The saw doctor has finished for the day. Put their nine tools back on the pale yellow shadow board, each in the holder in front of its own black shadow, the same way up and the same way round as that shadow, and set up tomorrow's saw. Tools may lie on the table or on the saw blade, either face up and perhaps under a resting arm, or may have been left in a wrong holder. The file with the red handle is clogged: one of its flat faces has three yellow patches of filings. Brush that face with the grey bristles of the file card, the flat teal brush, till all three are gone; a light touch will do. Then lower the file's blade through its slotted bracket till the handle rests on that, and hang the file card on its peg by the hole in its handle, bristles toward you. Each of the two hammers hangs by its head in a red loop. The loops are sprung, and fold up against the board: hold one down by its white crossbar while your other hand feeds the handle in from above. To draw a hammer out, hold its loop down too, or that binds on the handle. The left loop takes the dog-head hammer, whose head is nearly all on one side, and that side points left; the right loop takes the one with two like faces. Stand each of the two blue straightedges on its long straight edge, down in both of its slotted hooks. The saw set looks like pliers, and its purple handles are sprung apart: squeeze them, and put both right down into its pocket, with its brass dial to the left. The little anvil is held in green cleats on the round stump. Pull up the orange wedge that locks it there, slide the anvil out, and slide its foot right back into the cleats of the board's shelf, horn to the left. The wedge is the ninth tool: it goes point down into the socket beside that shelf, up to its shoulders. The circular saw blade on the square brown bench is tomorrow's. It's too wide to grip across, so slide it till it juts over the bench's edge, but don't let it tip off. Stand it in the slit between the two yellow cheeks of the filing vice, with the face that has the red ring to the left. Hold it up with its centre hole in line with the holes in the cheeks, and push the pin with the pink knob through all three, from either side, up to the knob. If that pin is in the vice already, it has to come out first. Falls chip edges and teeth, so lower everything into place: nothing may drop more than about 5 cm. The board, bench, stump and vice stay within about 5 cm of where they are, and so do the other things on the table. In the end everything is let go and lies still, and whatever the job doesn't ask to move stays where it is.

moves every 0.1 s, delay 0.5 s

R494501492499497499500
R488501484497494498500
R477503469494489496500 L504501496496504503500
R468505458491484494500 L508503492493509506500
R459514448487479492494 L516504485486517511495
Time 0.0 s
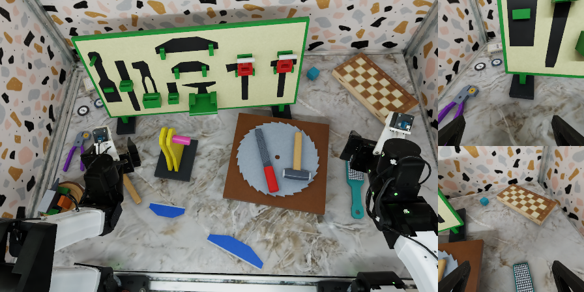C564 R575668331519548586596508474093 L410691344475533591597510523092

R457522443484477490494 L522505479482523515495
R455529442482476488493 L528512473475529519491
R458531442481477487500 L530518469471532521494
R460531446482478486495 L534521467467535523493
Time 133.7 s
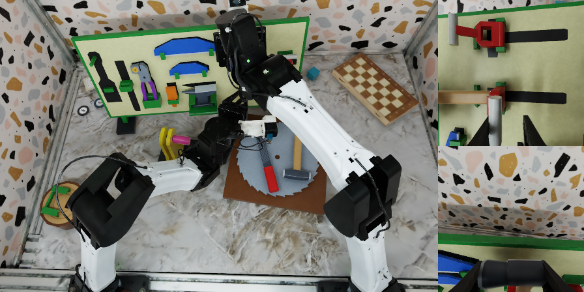C564 R499637385494542591600496509063 L502671368538507592500600492032

R504495498
R503495498
R502497499
hold
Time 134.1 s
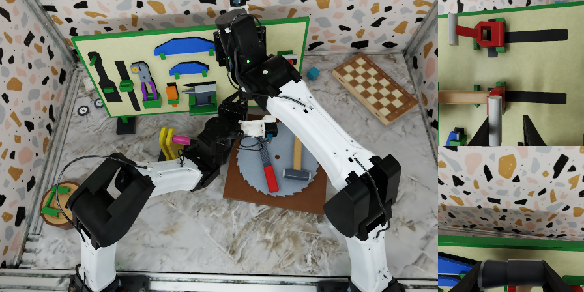C564 R499637385495541591600497507063 L502671368538507592500600492032

hold
hold
hold
hold
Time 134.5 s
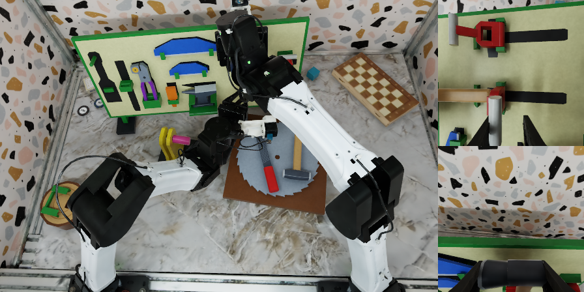C564 R500636385496540592600497506063 L502671368538507592500600492032

hold
R499499500
R498497500500500501490
R497495499500500502490
R496493499500500503490
R496493499
R497495499
R497500500
R498502500
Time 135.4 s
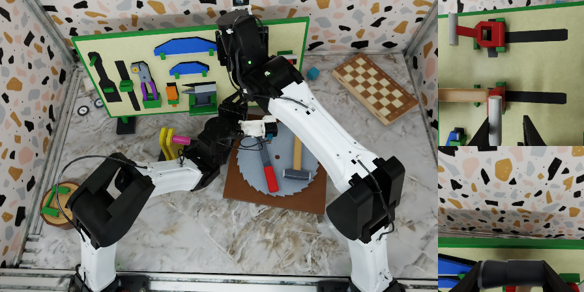C564 R500635384496539592600498505063 L502671368538507592500600492032

R498502500
R497502500
R497502500
R497504501
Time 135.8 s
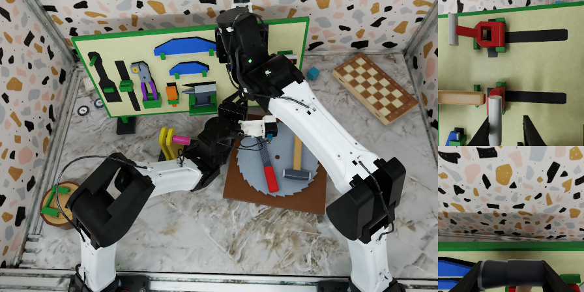C564 R500633384495538592600500505063 L502671368538507592500600492032

R498508501
R498510502
R498509502
R498508502
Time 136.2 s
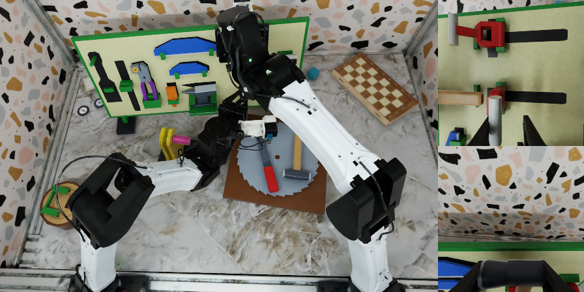C564 R500631384495537593600501505063 L502671368538507592500600492032

R498507502
R499505501
hold
hold
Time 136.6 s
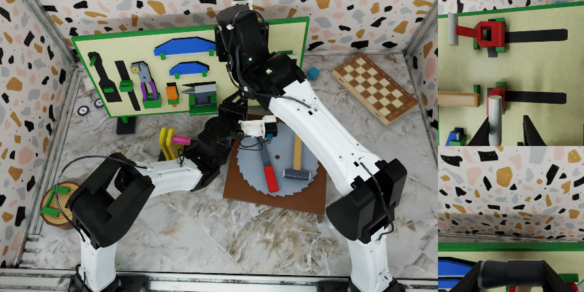C564 R500631384495538592600501505063 L502671368538507592500600492032

hold
R500504499
R500507498499500500490
R501509497
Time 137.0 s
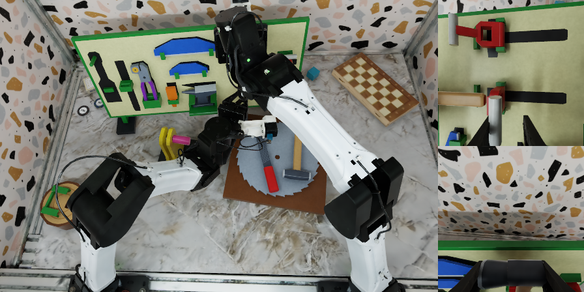C564 R499633384495539592600500505063 L502671368538507592500600492032

R502503496
R502500495
R504496495
R504489495503500502490
R505483495505500503490
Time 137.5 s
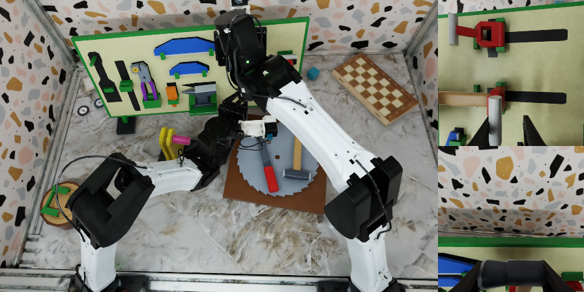C564 R499636384496541591600499505063 L502671368538507592500600492032

R505481495506501504490
R505482495506501503490
R504483495505501503490
R504483496505501503490
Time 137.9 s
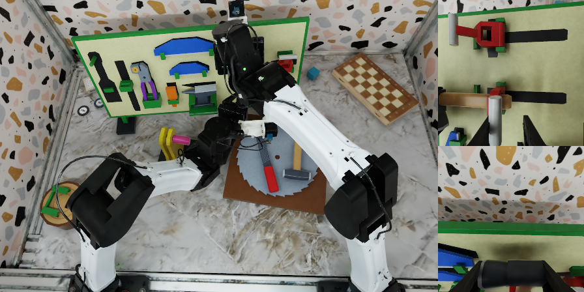C564 R498644384496545589600497506063 L502671368538507592500600492032

R504483496505501503490
R505484496506501503490
R505486496506501503490
R505488496505501503490
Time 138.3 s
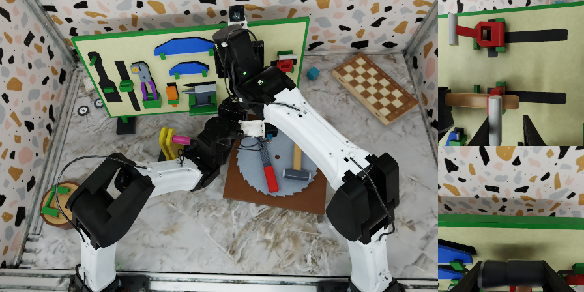C564 R498646383496545589600497506063 L502671368538507592500600492032

R504488496506501503490
R504488497506501504490
R504489497506501504490
R503488498506501503490
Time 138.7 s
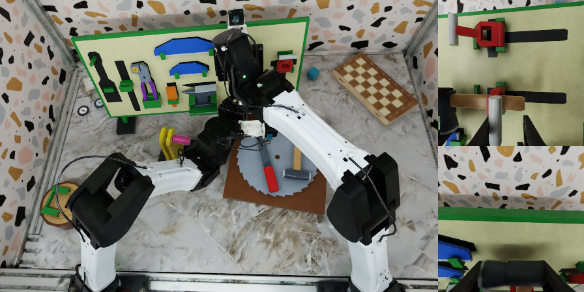C564 R498649383495545589600497506063 L502671368538507592500600492032

R503485499506501503490
R503484499505501503490
R503484499504501503490
R503484499504501503490
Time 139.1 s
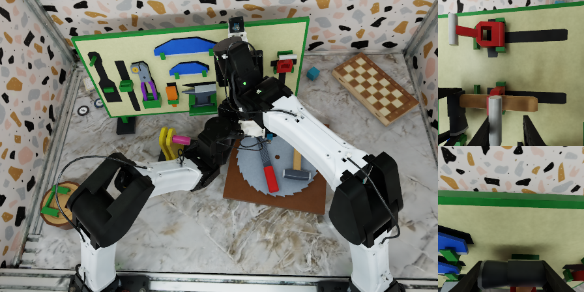C564 R498653382495545589600497507063 L502671368538507592500600492032

R503484499504501503490
R503484499504501503490
R503484499504501503490
R503484499504501503490
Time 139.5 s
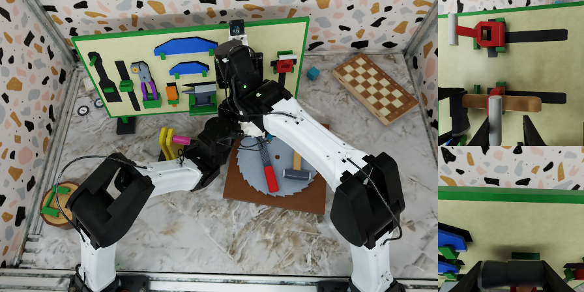C564 R498653382495544590600497506063 L502671368538507592500600492032

R502485500503501502490
R502490500
R501496500
hold
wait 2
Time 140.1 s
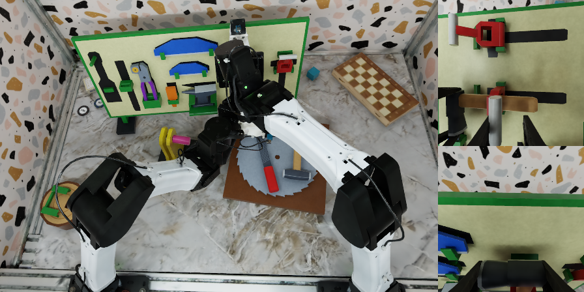C564 R499650382495541591600499506063 L502671368538507592500600492032

hold
L498498494
L495496488501500500500
L493496480
L493496475
R500502500 L489493472
R500502500 L485490471
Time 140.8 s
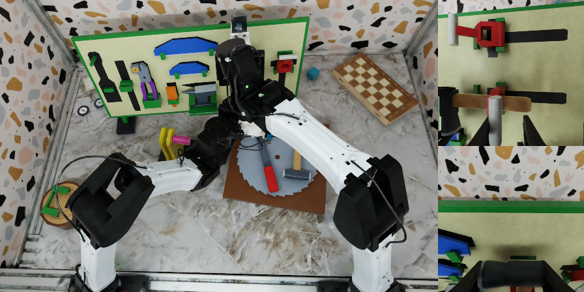C564 R499650382495540591600500506063 L502671367538507592500600492032

R501510498 L478478474504498497500
R501519496 L475470476505498496500
R501526495 L475469476506498495500
R500531494 L474472476505499496500
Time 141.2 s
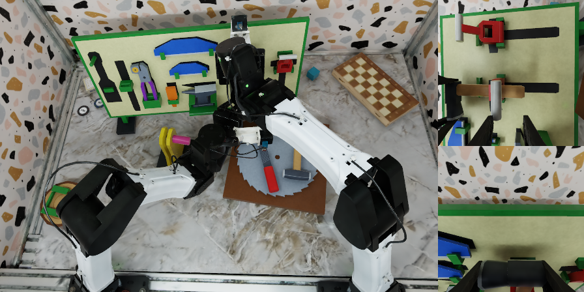C564 R499648382495540592600500505063 L499673360539510592498599490032

R499530494 L476477479504499497500
R499529494 L477479481503499497500
R500522496 L483483486502499498500
R500517497 L486488489
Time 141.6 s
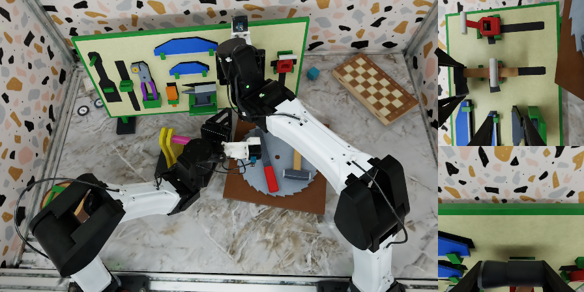C564 R499650381495540592600500505063 L491670352539511592497599489032

R500512498 L491494495
R500512498 L495497499
R499513498 L498498502
R499514498 L498496503
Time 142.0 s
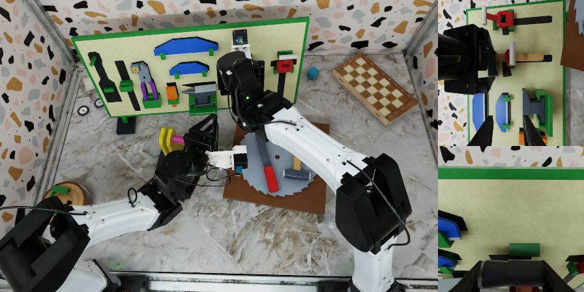C564 R499658380495541591600500506063 L483663344539508592500600492032

R499513498 L498496503
R499512499 L498495503
R500510499 L499495503
R500510499 L499495503
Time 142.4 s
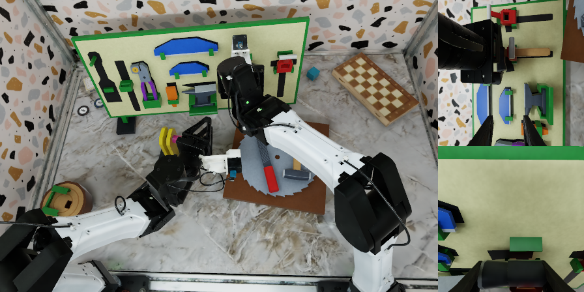C564 R499660380495541591600500506063 L481662341539508592499600492032

R499510499 L500495502
R500510499 L500495502
R500509499 L501495501
R500506500 L501496501
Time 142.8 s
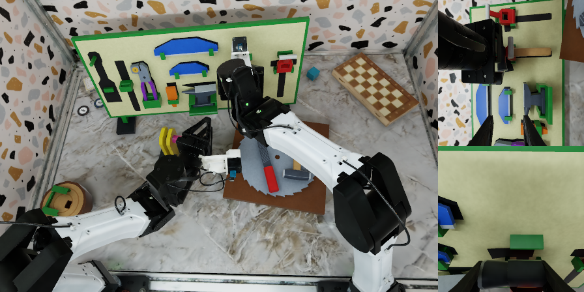C564 R499661379495540591600500505063 L481662341539508592499600491032

R500504500 L501496501
R499503500 L501498501
R499502500 L501499501
R500503501
R499502500
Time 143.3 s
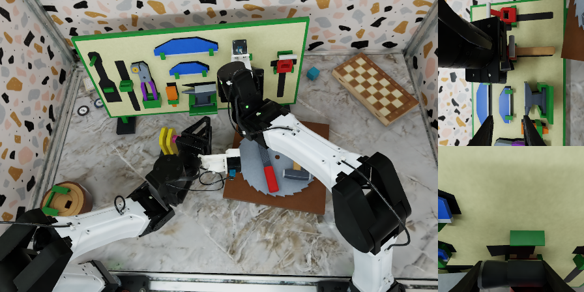C564 R499663379495540591600500505063 L480662342538508592500600492032

R499502500
R499502500
R499502500
R500502500
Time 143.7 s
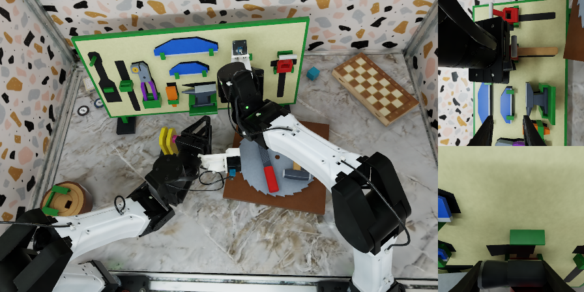C564 R499663379495540591600500505063 L480661342538507592501600493032

R500502500
R499502500
R499502500
R500502500
R500502501
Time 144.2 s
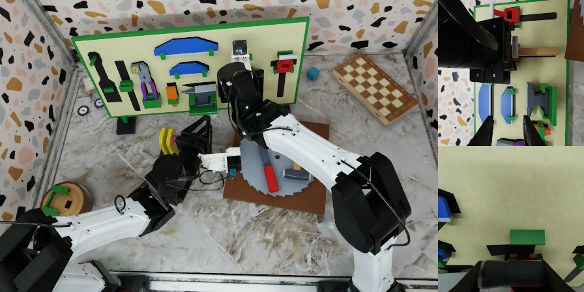C564 R499663379495540591600500505063 L480661342538506592501600493032

R500502500
R500502500
hold
R500502500500500500517
R500502500500500500517
R500502501500500500515
R500505499
R501506499
R501507499
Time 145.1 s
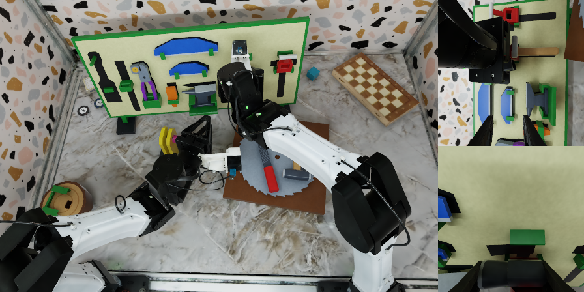C564 R499663379495540591600500505064 L480661342538507592501600493032

R502503489
R503499479
R510492467
R518477460499502501500
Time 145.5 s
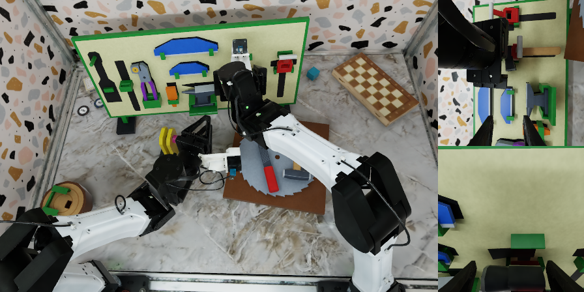C564 R499661379495538592600501505079 L480661342538507592501600493032

R538468458500506503500
R555469458499509504500
R567480457497511502500
R569488457495511502500
R572492459494512501500
